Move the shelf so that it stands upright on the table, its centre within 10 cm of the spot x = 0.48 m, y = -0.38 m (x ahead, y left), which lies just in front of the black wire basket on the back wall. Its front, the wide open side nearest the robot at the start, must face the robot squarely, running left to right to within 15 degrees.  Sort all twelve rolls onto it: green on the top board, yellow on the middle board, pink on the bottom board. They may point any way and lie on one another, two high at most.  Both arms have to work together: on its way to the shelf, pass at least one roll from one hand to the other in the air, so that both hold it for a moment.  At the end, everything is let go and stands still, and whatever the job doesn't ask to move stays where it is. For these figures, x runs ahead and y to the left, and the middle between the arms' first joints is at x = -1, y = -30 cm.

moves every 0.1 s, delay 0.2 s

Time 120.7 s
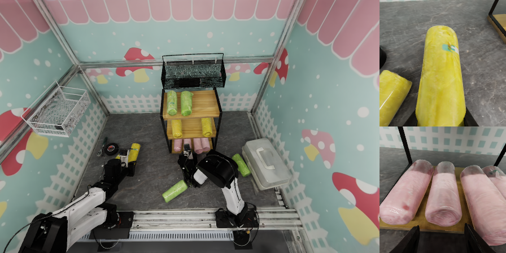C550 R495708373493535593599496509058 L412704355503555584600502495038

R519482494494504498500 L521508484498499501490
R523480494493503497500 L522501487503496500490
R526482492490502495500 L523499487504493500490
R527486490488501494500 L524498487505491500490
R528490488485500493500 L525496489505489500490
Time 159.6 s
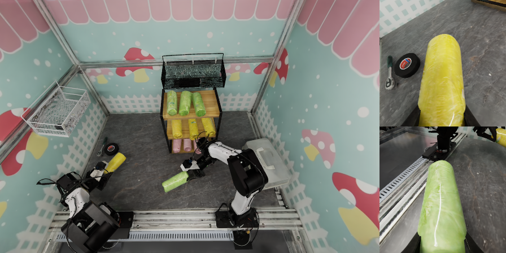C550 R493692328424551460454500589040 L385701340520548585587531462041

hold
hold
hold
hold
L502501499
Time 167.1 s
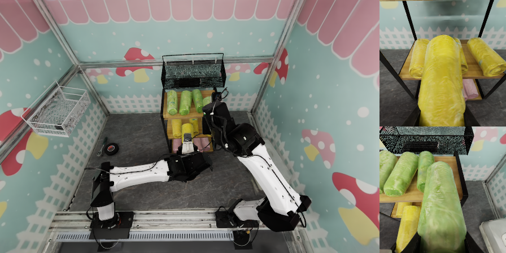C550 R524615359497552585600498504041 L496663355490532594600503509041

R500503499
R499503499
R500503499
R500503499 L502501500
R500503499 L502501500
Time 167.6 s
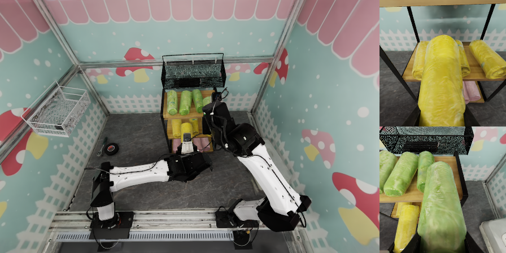C550 R524615359497552585600498504041 L495662355489531595599504511041

R499503499 L502501500
R499503499 L502502500
R499502499 L502502500
R499502500 L502502500
L502502500
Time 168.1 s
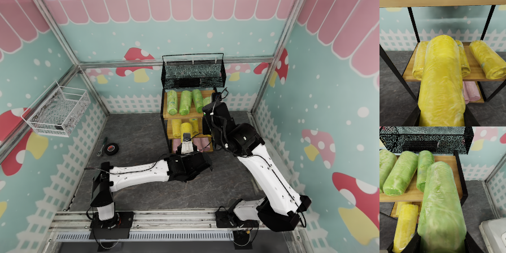C550 R524615358498553585600498504041 L495662355489531595599503511041

L501503500
L501503500
L501503500
L501502500
L501502500
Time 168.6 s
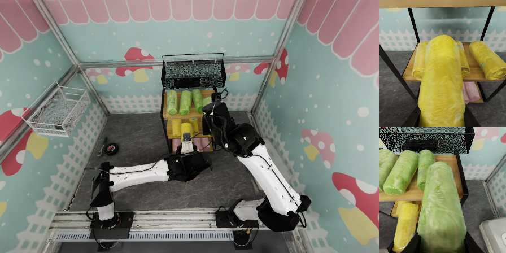C550 R524616358497553585600498505041 L495662355489531595599503511041

R500505514 L501507514
R501510528 L500512528
R501513540 L500516541
R497508532 L500517533
R493504532504497500490 L504520531500503502490
R493502534505497501490 L506521532500504502490
R494502537505498501490 L506521534500504502490
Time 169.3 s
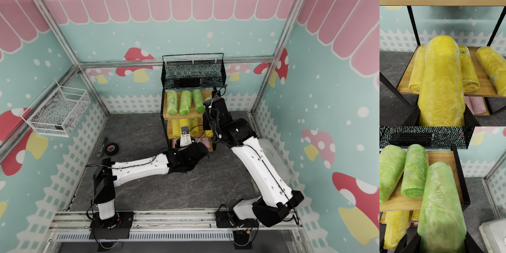C550 R526622369500557582600497502041 L493664367487531594599501513041

R495506541504498501490 L504522539500503502490
R493507541504497500490 L504523539500503501490
R494503534504497501490 L505520530500503501490
R494505526503497500490 L505517524500503501490
R495503515502497499490 L506509514500503500490
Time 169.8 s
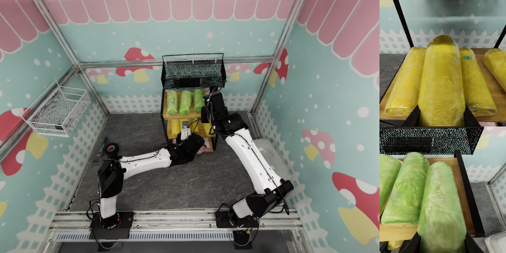C550 R525626383500554584600499501041 L492671381487531594599503512041

R497502508501497499490 L507504507500503499490
R498501504 L506501504
R498501503 L505501503
R498501503500498499519 L505501503501502499518
R498501503500498499519 L505500503501501499518
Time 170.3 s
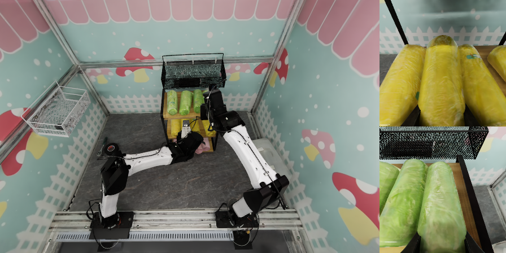C550 R525626386499553585600499502041 L493674384488532594599504511041

R498501503500499499518 L504501503501501499517
R499500502 L502503502
L501504501
L500504500
R501498500 L500504500
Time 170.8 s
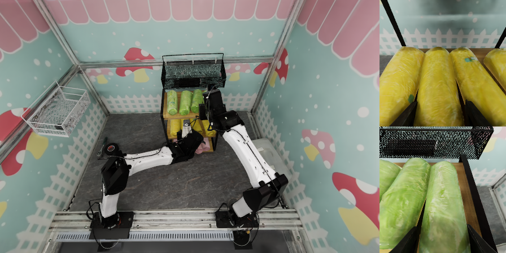C550 R524627387498554584600498504059 L494673385490531595599502510058

R501496494 L500501493
R501493487 L500498487
R502488474 L500492473
R505482461 L499487461
R507478453 L498481454
R509472452 L495470454
R511471455500503501500 L490463459501496499500
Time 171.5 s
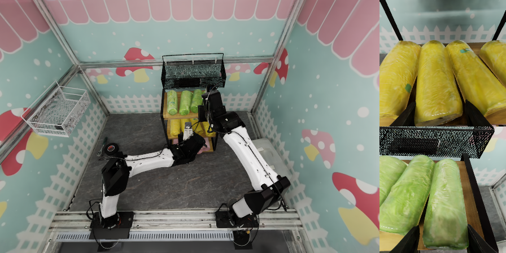C550 R522624380496553584600497507059 L497674377492533594600504507059

R510479463499504500500 L486468467502495499500
R511490469499504500500 L486472473502495499500
R512498474498504499500 L485478478502496499500
R512500479498504499500 L487480482503496499500
R510501482499504499500 L488479484503497498500
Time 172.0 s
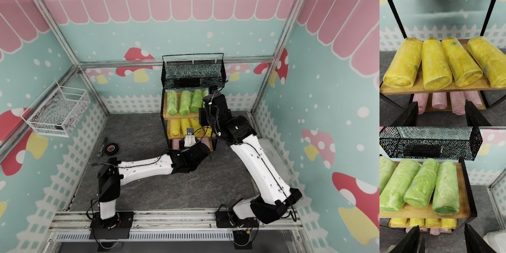C550 R523616368495552585600498507059 L498669366492534594600505507059

R509502483499504500500 L489478484503497498500
R508501483499504500500 L489478485503497498500
R509501483499504500500 L489478485503497498500
R509501486499503500500 L489478488504497498500
R509500489499503500500 L489477491504497497500
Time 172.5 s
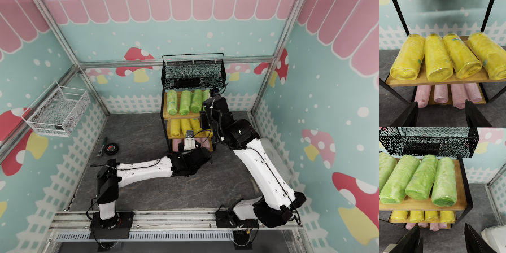C550 R523616364496553585600498507059 L497669362491534594600506507059

R509501491499503500500 L489476493504497497500
R508501492499503500500 L489477494504497497500
R508501493500503500500 L490478494504498498500
R507501493500503500500 L490478494504498498500
R506500494 L491481495503498498500
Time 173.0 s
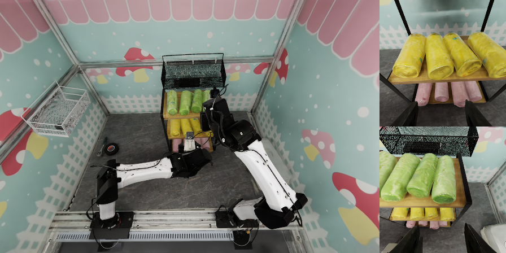C550 R524616363496553585600498506059 L497668361491534594600506508059

R504499496 L494490496
R502500498 L497500498
L500504500
L502504500
L502503500
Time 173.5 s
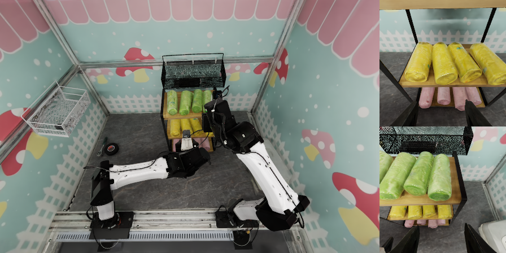C550 R526616362498553585600498504059 L494662360489531595599503510059

L502503500
L502503500
L502503501
L502503501
L502503501
L502503501
L502503501
L502502501
L502502501
L502502501
L502501500
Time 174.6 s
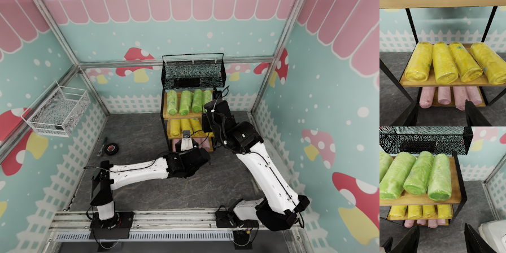C550 R526616362498553585600498504059 L494663360489531595599503510059

hold
hold
hold
hold
hold
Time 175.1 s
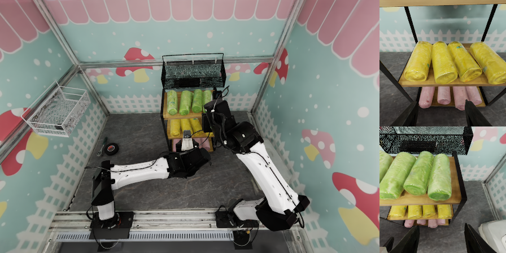C550 R526616362498553585600498504059 L495663360489531595599503510059

done
